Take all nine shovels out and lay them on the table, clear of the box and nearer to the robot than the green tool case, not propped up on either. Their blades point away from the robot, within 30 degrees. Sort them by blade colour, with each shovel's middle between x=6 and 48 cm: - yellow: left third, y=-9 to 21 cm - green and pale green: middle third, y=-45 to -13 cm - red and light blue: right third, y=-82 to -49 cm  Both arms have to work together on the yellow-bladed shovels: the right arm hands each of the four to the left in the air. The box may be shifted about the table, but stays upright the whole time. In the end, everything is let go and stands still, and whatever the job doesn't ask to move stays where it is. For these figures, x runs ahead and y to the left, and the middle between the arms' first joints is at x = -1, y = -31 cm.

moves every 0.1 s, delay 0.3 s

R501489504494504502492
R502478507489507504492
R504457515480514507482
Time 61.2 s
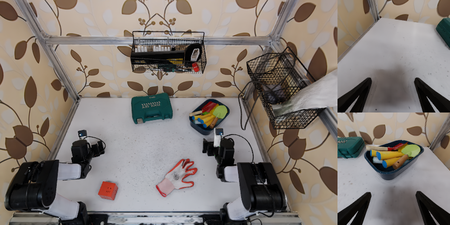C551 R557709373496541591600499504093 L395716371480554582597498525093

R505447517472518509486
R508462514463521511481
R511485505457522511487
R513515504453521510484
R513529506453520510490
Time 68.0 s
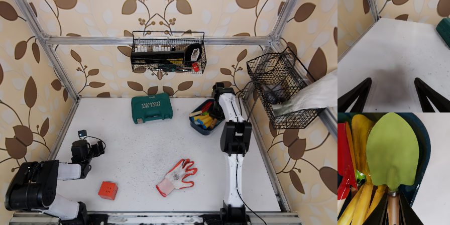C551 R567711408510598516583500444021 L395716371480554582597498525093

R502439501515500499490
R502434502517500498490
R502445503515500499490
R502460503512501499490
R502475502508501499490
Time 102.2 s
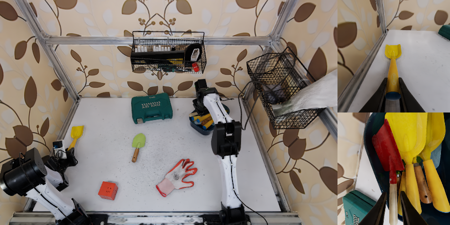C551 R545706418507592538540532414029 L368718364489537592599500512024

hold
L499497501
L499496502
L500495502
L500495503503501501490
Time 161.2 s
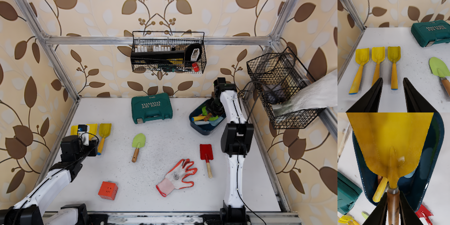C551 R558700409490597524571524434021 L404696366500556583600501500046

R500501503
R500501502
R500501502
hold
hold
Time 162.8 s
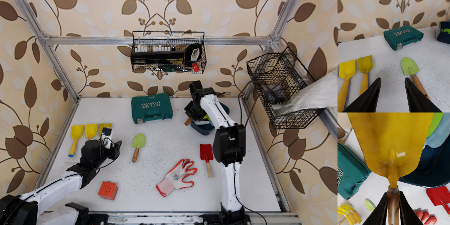C551 R523697397490595528577525441021 L440697365529543586594505466053

R452503479502506493490 L559481506522514499500
R461504483502506493490 L553476508522512498500
R474510488500506493490 L540477507519509498500
R485518489498506491490 L530482505515507499500
R495520493497506491490 L517488503511504500500
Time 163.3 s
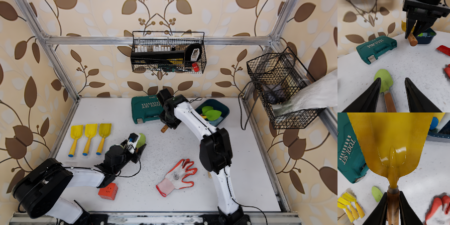C551 R494694387491594534578527444021 L468698366550528582583514445053

R502518496497505492490 L510493502508502500500
R507516498497504493490 L505498501505501501500
R509515499497503493490 L502501500503500501500
R509516499498502493490
R508516500498502493490
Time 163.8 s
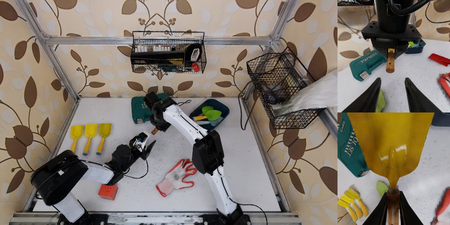C551 R488695384494594534577526442021 L477694367556517581579519442053

R508517500498502493490 L499503501
R507516499497502494490 L499503501
R505511498498501496490 L499503500
R503504498 L499502500
hold
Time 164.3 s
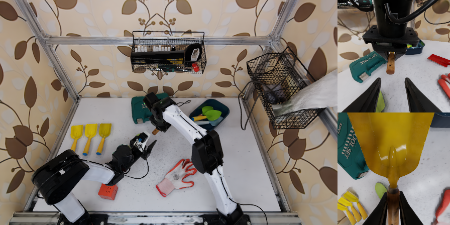C551 R489698384498594533577522440021 L477693367556516581579520442053

L499502500
L499502499
L499502499
R499498499 L499502499
R499496500 L499502499
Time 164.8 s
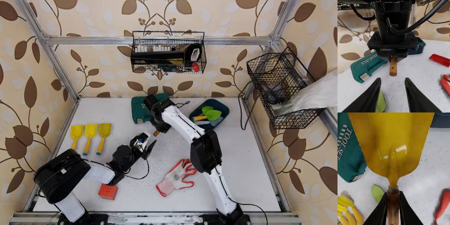C551 R490699384501595532577520440021 L477693367555515582579521443053

R499496501 L499502499
R499496501 L499502499
R499496501 L499502499
R499496501 L504508506501501498500
R499496501 L509513512502502496500
R499496501 L513513518502502495500
R499496500 L517501522503502494500
R499496500 L516485523505502493500
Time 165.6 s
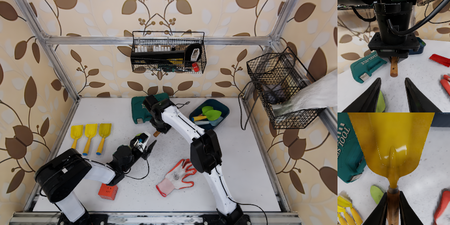C551 R490700384501595532577519440021 L478699368556518581579521442053

R500497500 L515482521505501493500
R499498500 L511489516503501495500
L509496513501501497500
L506497509
L504496507
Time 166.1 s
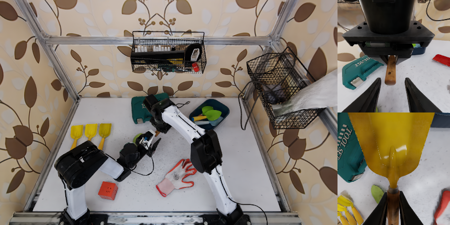C551 R490698384500594533577521440021 L483699375557512581579520442053

L502496506
L502498505
L502497505
L502498505
L501498504
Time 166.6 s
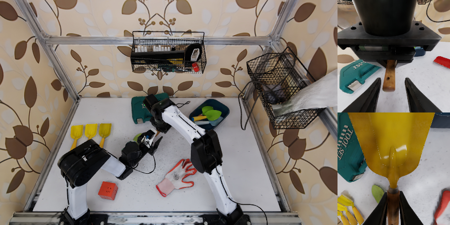C551 R490698384500594533577521440021 L484699376557512581579520442053

L500500502
hold
hold
hold
L499501502499500500460
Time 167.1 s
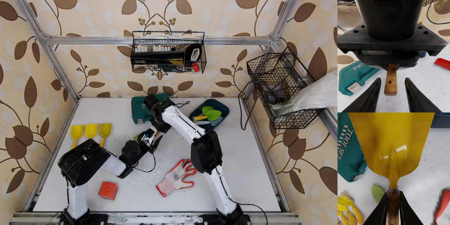C551 R490698384500594533577521440021 L485698377558511581579519441053

L498501503499500500460
L498501503499500500465
L500501501499500500480
L500501501499500500480
L500501501499500500480
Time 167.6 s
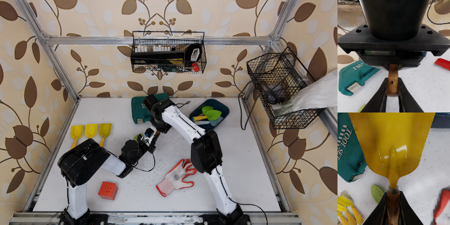C551 R490699384501595532577520440021 L484698378558511581579519441021

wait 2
R499500501500500500514
R499500501500500500514
R499500501500500500513
L500498500
R502503499 L500495499
R502503499 L500494499
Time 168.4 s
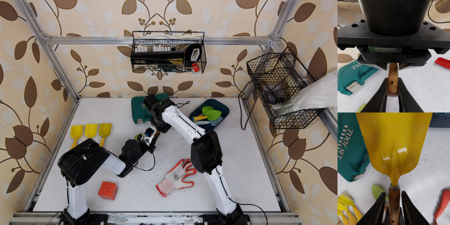C551 R489698384500594533577521440033 L484699378558514581579518441021

R503492496 L500494499
R503481493 L500494499
R505467490501500500500 L500494499
R508461487 L500495499
R520470491500503500500 L489498497500497500490
R529474497500506502500 L478502495497493500490
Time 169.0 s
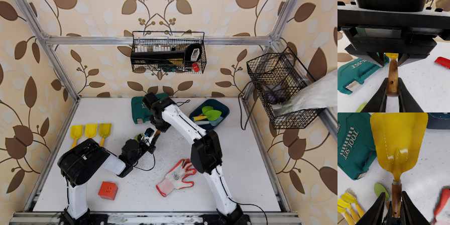C551 R489692384498594535577523441034 L484699378558513581579517441021

R548492510499511503500 L457507491492488500490
R565508522498515505500 L441505490489482499490
R577519534498518507500 L430504490487478498490
R577522539500519508500 L426508489485476498490
R570519540502517510506 L425516487482476499490
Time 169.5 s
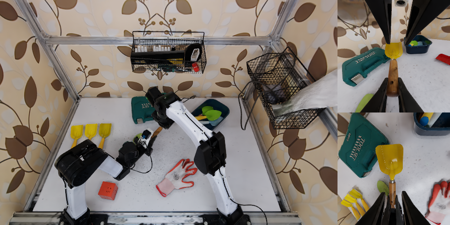C551 R502689386499595532570524433034 L472701375549518585584514448021

R567517539503515510506 L424522485480476499490
R564517539503514510505 L428525484480477500490
R564522538501514509500 L433527483480479500490
R557528533499512508500 L442528483481482501490
R549529529498510507500 L449528483482484501490
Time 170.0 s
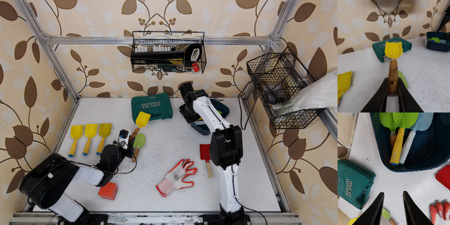C551 R530696400498594533549530418040 L446700371527529592596505471021

R536521522499507505500 L459526484484487501490
R528513519500506504500 L467524484485490501490
R516508512500503503500 L477520486488493501490
R511507507500502503500 L484517488490495501490
R507507501 L491514490493497501490
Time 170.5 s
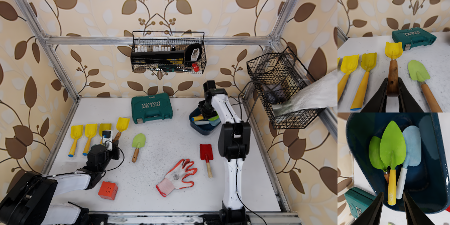C551 R551705411497595532532532411041 L427705368509542591599501490021

R506507500 L494512491494498501490
R506507500 L496510492496499500490
R506507500 L496508493496499500490
R506507500 L496507494496499500490
R507507500 L496506494497499500490
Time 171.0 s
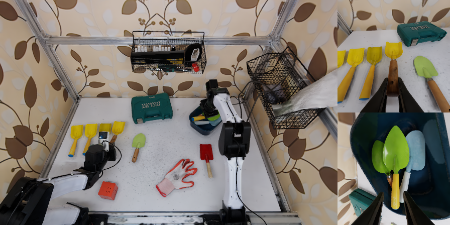C551 R551705413495594533531533411041 L424707366506546588600501493021

R506507500 L497505495
R504507500 L498505496
R501506499 L499504498
R499503499
hold
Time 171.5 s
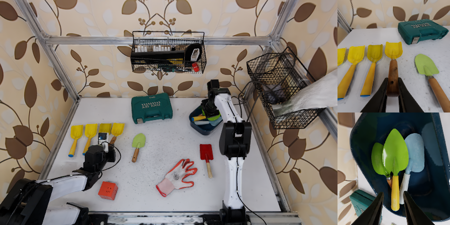C551 R553706413495594533529533410041 L423709365505549587600501494021

hold
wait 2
R499505500499500498489 L500510500
R499508501499500497489 L500519499499500500490
R500508502500501497494 L500518500
R501509503500501496500 L500514502
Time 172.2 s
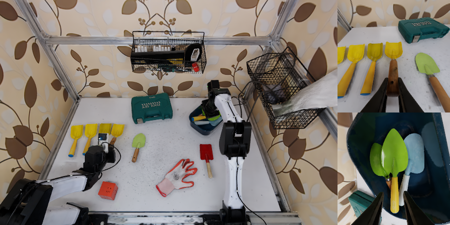C551 R553706413495594533530533410037 L423709365505549587600501494021

R501508504501502496500 L501505505504500499490
R500508504501502496500 L501507503
R499508503501501496500 L501509500
R499507503500501497500 L500511498
R498506503 L500513497
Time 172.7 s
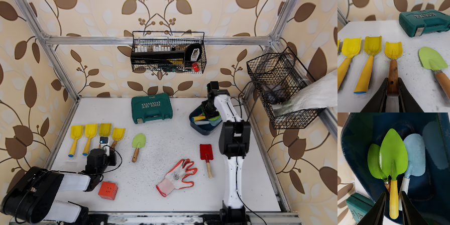C551 R554709414496595532530532410031 L423716364505551586600501494021

R499505503 L500513496
R499502503 L499515495497500501490
R499501504502501498500 L499517494496500502490
R499501504502501498500 L499519493496500502490
R499502503 L499518493495500502490
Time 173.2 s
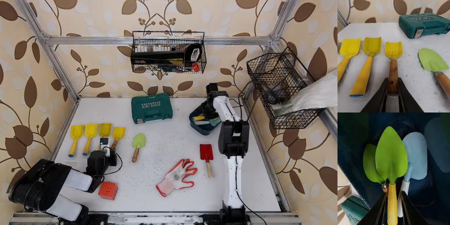C551 R554713414497595531530531410031 L423717365505547588600500494021

R499501502 L499517492494500502490
L498517492493500503490
L499517492493500503490
L499517492493500503490
R498501500 L498517492493500503490
